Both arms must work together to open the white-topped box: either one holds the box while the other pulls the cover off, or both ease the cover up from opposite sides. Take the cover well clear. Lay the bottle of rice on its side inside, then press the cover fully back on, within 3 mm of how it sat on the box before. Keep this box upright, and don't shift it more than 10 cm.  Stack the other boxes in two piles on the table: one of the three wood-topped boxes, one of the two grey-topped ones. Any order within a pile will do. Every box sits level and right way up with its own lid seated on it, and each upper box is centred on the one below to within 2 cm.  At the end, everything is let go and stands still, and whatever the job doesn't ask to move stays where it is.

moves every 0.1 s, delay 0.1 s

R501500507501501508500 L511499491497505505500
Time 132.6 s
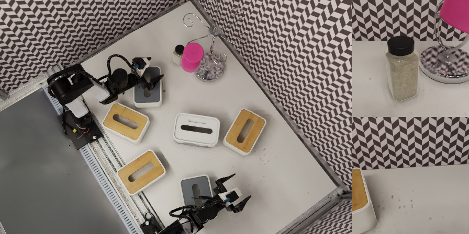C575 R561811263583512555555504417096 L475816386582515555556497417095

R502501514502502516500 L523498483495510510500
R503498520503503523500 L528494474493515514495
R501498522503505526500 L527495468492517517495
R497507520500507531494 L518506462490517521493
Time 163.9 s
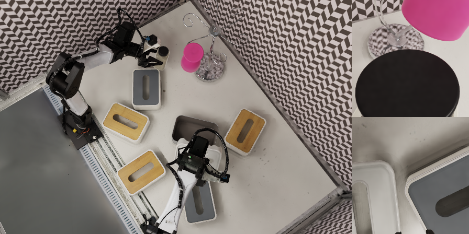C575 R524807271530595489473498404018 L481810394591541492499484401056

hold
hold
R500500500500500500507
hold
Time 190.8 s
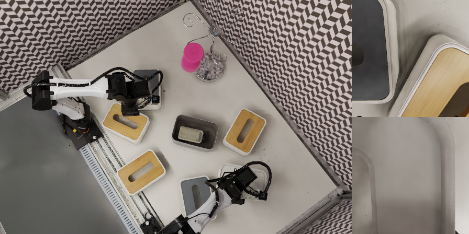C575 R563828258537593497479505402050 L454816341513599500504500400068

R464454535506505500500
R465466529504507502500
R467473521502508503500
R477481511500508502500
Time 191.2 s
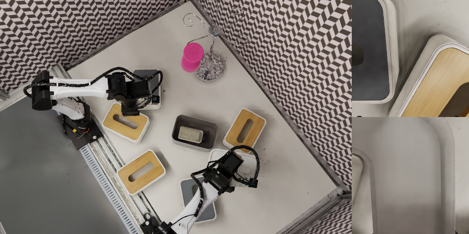C575 R550813272538592507481515403050 L454816341513599500504500400068

R477484513500507501500
R475488516499507501500
R469489523499506501500
R477491519499506500500
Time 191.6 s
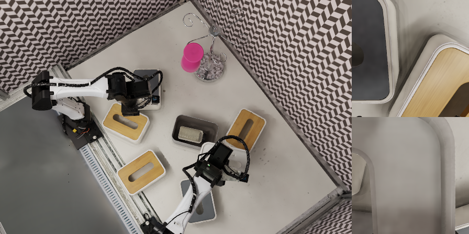C575 R542809276535593506478514404050 L454816341513599500504500400068

R479495518499506499500
R478498519498507498500
R475500525498506498500
R480499521499505498500
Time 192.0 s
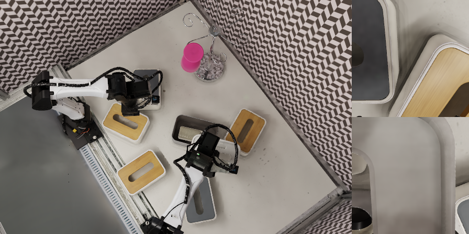C575 R531809284533594504476513404050 L454816341513599500504500400068

R481500521500505497500
R481501522500505496500
R479502527500505496500
R482501524500504496500
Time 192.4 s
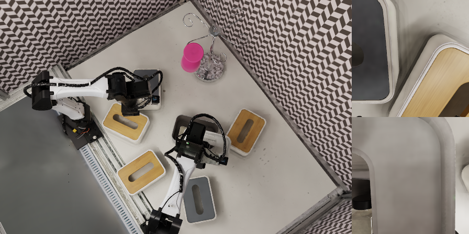C575 R524811290533594503475512404050 L454816341513599500504500400068

R486500519500504496500
R491498515500504496500
R491498515500504495500
R491499514499503496500
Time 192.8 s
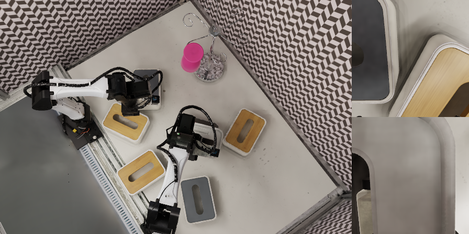C575 R517813299533594504475513404050 L454816341513599500504500400068

R493499511499503496500
R496498509499503496500
R498497507499503496500
R497496507499502496500
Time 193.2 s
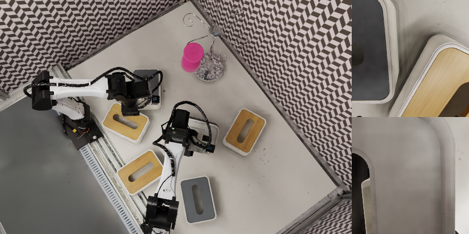C575 R513814302533594504475513404050 L454816341513599500504500400068

R497497507499502496500
R497497507499502496500
R499497506499502496500
R501497503499502496500
